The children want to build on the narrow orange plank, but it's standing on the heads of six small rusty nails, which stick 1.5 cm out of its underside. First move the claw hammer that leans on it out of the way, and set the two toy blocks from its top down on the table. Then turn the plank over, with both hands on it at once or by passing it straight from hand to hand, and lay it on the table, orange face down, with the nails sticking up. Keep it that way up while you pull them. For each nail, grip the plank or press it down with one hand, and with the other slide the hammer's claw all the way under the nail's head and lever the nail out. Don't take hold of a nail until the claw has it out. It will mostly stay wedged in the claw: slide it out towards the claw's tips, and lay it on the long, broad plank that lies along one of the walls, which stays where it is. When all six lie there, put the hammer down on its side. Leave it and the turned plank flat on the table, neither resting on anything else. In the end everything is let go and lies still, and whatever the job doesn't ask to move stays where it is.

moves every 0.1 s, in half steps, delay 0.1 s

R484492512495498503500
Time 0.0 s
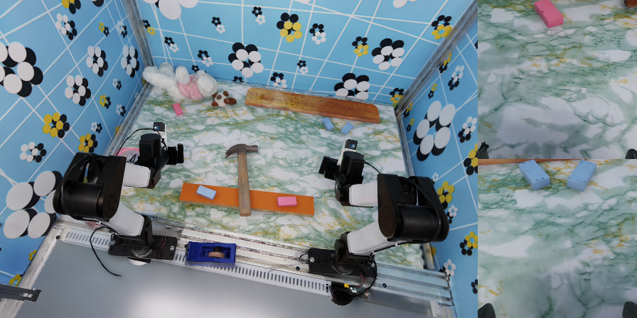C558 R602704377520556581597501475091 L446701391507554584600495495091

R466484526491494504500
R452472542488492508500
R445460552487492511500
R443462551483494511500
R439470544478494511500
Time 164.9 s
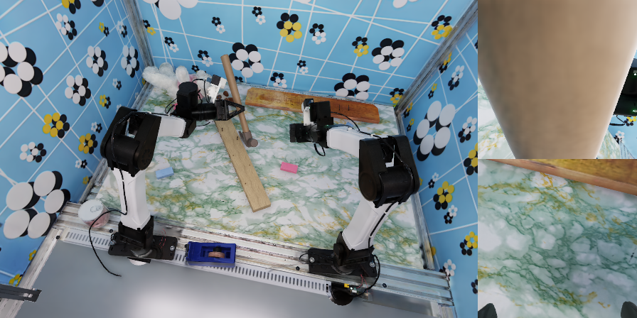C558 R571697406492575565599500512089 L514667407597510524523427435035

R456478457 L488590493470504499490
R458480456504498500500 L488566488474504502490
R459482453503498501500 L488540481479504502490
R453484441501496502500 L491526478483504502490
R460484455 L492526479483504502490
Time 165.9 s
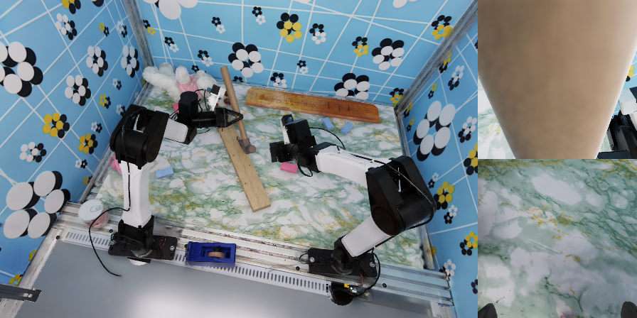C558 R549694384483575564597501524089 L513679407597511522522421443035

R464500442499500498500
R462504441499500498500 L499496498
R462504441499500498500 L500492500
R468502449 L500490500
R467502447498500501500 L500488500
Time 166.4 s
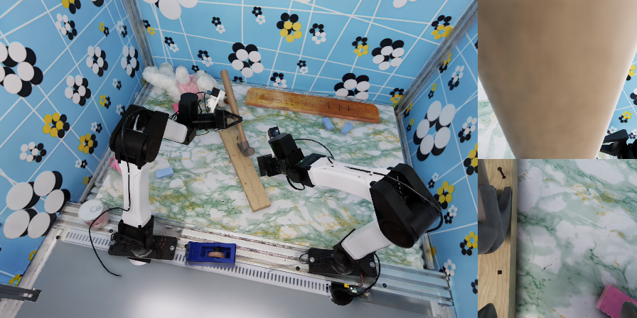C558 R538695371479575562595501531089 L512681406597513521523418447035

R464502446500502500500 L500488500
R472502452 L501488502
R468502449499500498500 L501490502
R468502449499502498500 L501490502
R476502456 L501490502
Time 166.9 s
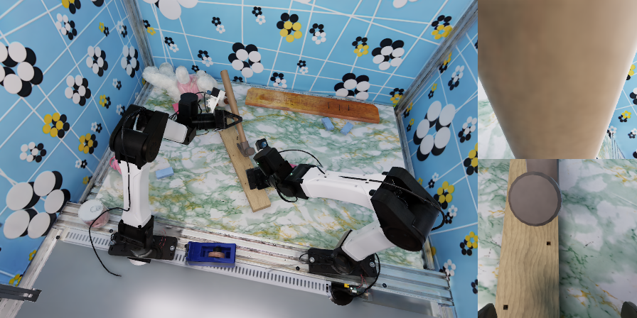C558 R529696361476576560593501536089 L512681406597513520522418447035

R480524463499502498500 L501490502
R492542479 L501494502
R496554482501506497500
R496542491
R496530500
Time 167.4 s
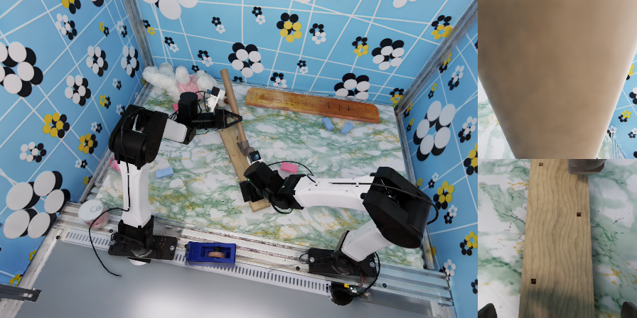C558 R524702353476578558593501538089 L512680406597513521522419446035

R496522511506506504500
R498526510505504502500
R501528506
R499522507
R497518508
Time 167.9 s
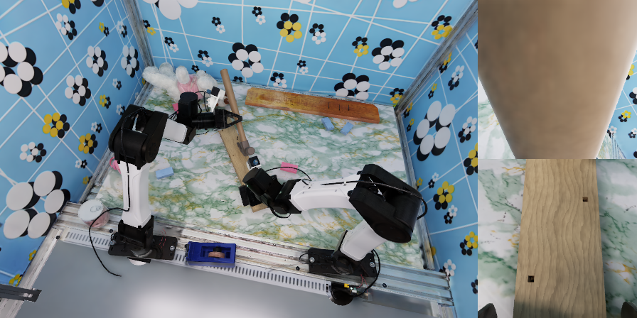C558 R524708352475577559593501537089 L512680406597513521522419446035

R499518507
R501520506
R503520505
R503514505
R503508505
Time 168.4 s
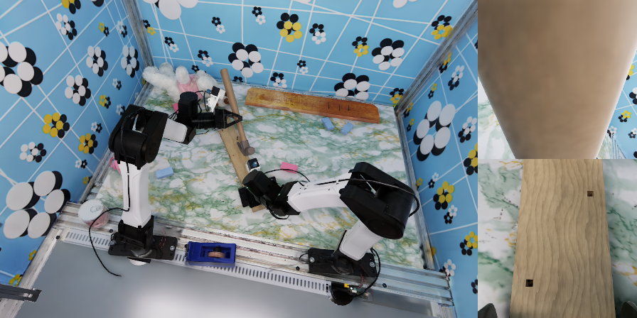C558 R523711353475577559593502537089 L512679406597513521522419446035

R503504505
R504506504
R505506502
R505506502
R504504500
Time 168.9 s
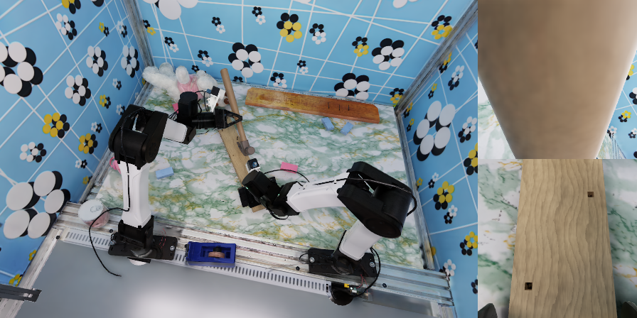C558 R523711353475576560593501537089 L512679406597513521522419446035

hold
hold
hold
hold
R500500500499500498463 L498508505
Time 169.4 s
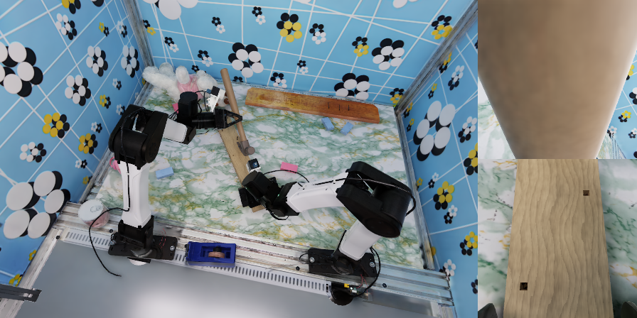C558 R524711353476576561593501536089 L512679406597513521522419445035

R500500500500500500463 L495514509
R500500500500500500480 L497514508
R500500500499500498488 L495520512
R500500500499500498488 L493528512
R500500500499500498488 L493534512495502503490
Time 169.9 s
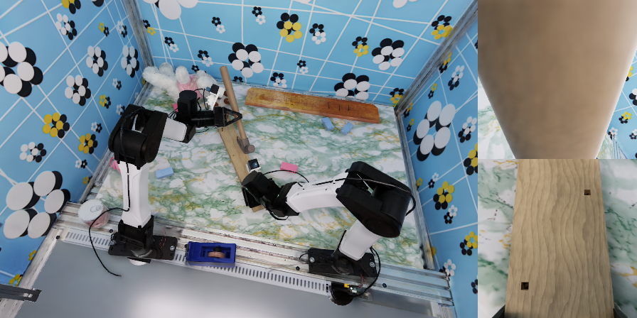C558 R524712353476576561593501536065 L512677407597511521521420443035

L492536515493500504490
L492536515493500504490
L494536514490500503490
L495538509488502504490
L496542504488502504490
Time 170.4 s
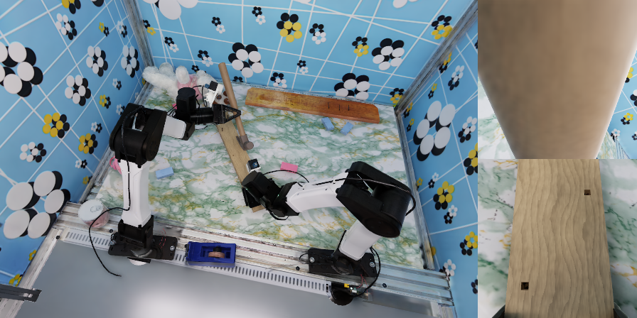C558 R524712353476576561593501536065 L511677410597510522521422441035

L498542501487502504490
L497544499487500504490
L497542499487500504490
L497542499487500504490
L497538499488500504490
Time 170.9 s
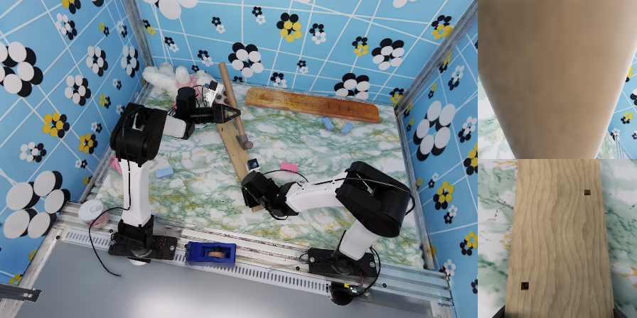C558 R524711353477576561593500536065 L511678411597510521521422441035

L497528499490500503490
L497520499492498502490
L497520499492498502490
L497520499492498502490
L497520499492498502490
L497520499492498502490
L499518498495498503490
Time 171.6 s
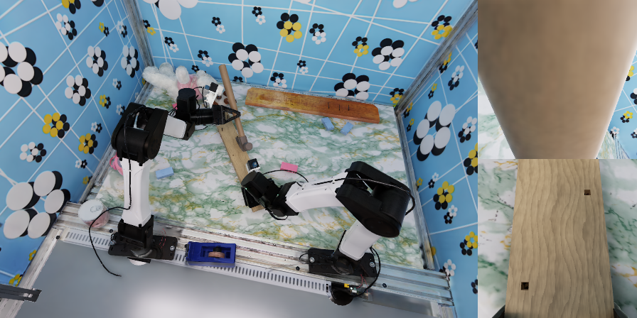C558 R524711353477576561593501535065 L511679411597511520521421443035

L499518498495498503490
L499518498495498503490
L499518498495498503490
L499518498495498503490
L499516498
L499516498
L499516498
L499516498
L499516498
L498516496
L498516496
L498516496
L499514498
L499514498
L499514498
L499514498
L499514498
L499514498
L499514498
L499512498
L499512498
L499512498
L499512498
L506482477
L512452456
L508464462
L512448479507506496490
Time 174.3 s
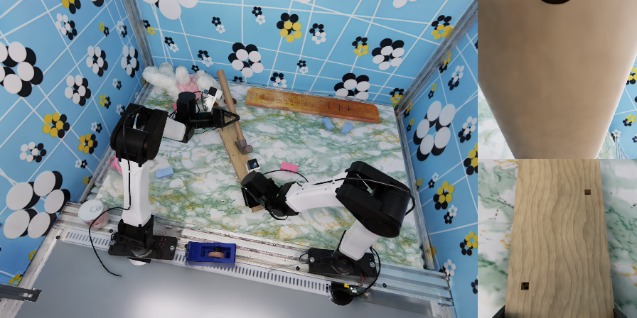C558 R524712353477576560593501536065 L509683409596516523526417450035

L516456492514510493490
L514466497516510492490
L514464497516510492490
L513472500516510492490
L513478503515508495490
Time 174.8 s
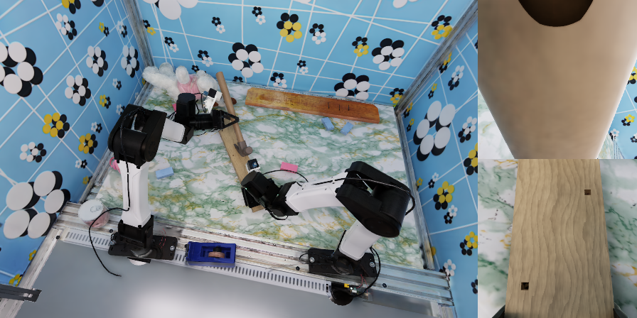C558 R524712353477576560593500536065 L509683407596516523526417451035

L512484505515508495490
L510484511513506496490
L508484516512504496490
L506484521513502498490
L504482522513502498490
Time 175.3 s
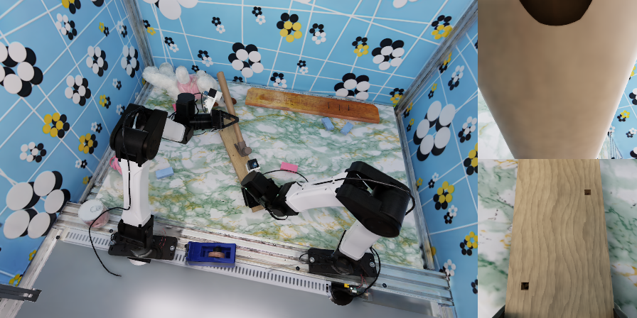C558 R524712353477576560593500536065 L509683407597514519522416450035

L504482521515500499490
L503482519515498499490
L504482518516498501490
L506482517516498501490
L506482517516498501490
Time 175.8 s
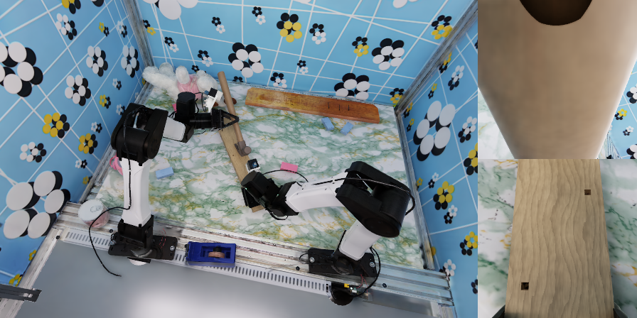C558 R524712353477576560593500536065 L509683408597514518521415451035

L504480516518498500490
L504480516518498500490
L504480516518498500490
L504480516518498500490
L504480516518498500490
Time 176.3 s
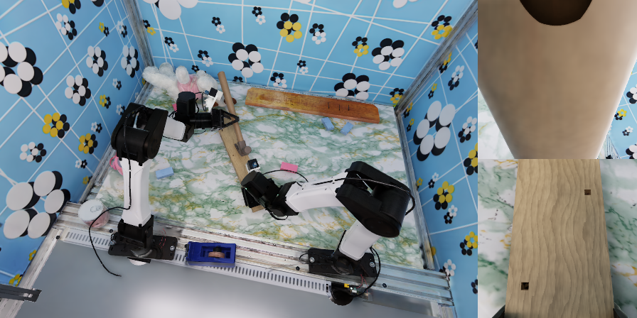C558 R524712353477576560593500536065 L509684408597514517521415452035

L504480516520498499490
L503480514520498499490
L503480514520498499490
L506480508518498500490
L510480502519500502490
L510480497519500502490
L510482497519500502490
L509482505519500502490
L507482510517500503490
L505480515517500503490
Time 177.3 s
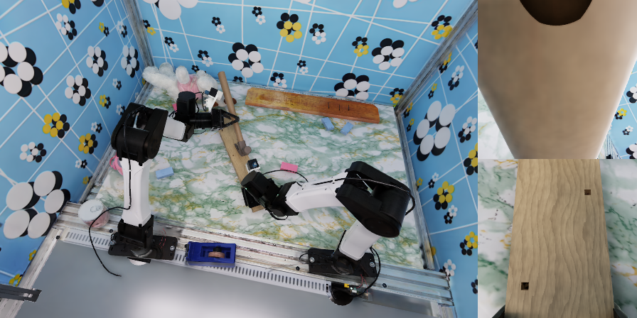C558 R524712353477576560593500536065 L510683408598514517521415451035

L504482516517500503490
L504482516516498501490
L503482514518498500490
L503480514518498500490
L503480514518498500490
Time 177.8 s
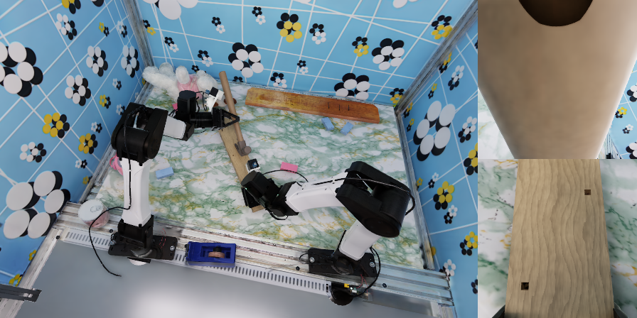C558 R524712353477576560593500536065 L510683408598515516521415451035

L503482514518498500490
L504480513518498500490
L503482514518498500490
L503482514518498500490
L503480514518498500490
L504480513518498500490
L504480513518498500490
L503480514518498500490
L503480514518498500490
L505482506518498500490
L509482500518498500490
L509482496518498500490
L509482496518498500490
L506482504516498501490
L505484511514498502490
L504484516514498502490
L504484516514498502490
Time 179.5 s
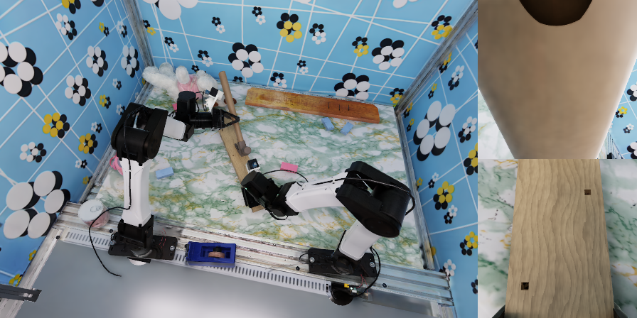C558 R524712353477576560593500536065 L510683408598514516521416450035

L504482516514498502490
L504482516516498501490
L503482514516498501490
L503482514516498501490
L503482514516498501490
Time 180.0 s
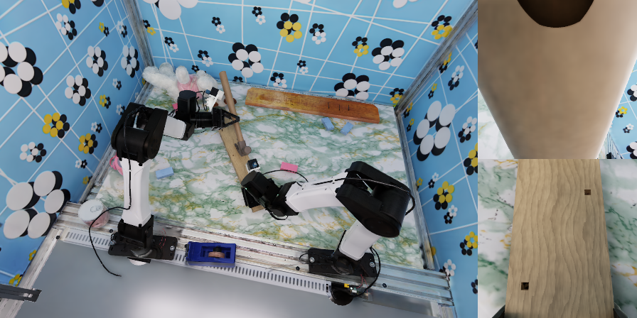C558 R524712353477576560593500536065 L510683408598515516521416451035

L503482514515496499490
L501482515515496499490
L500484513515496499490
L500484513513496498490
L500486513511496499490
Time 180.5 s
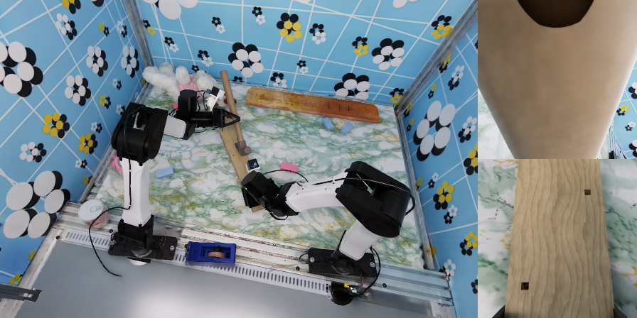C558 R524712353477576560593500536065 L510683408598515515521417448035

L501488511508496498490
L501488511506496499490
L500488509504496500490
L498490505
L499492503
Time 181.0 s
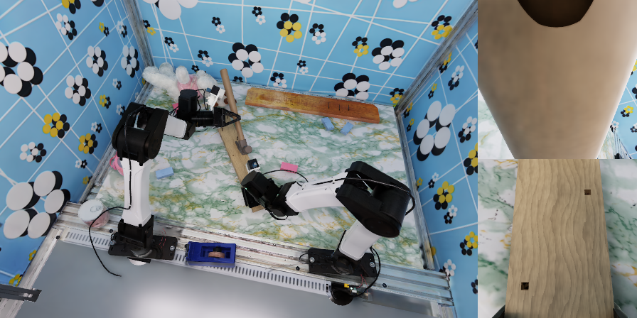C558 R524712353477576560593500536065 L511683409597515517522419445035

L500492500
L499492498
L499492498
L499492498
L499492498
L499492498
L499494498
L499494498
L499494498
L499494498
L496506497
L494520496
L493524504
L491528509497502499490
L487530515
L485532523494502501490
L481528529
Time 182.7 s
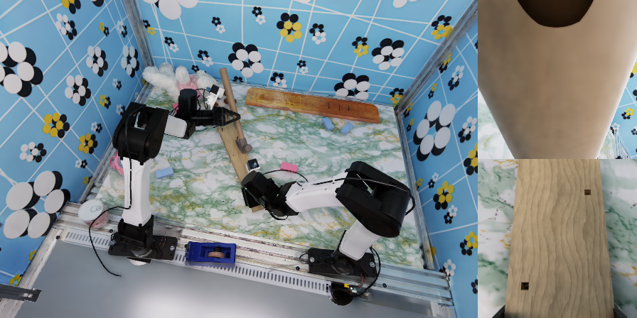C558 R524712353477576560593500536065 L510683411597514518522419446035

L480524532
L480518532
L482510531500502500490
L485506528
L487500524504504498490
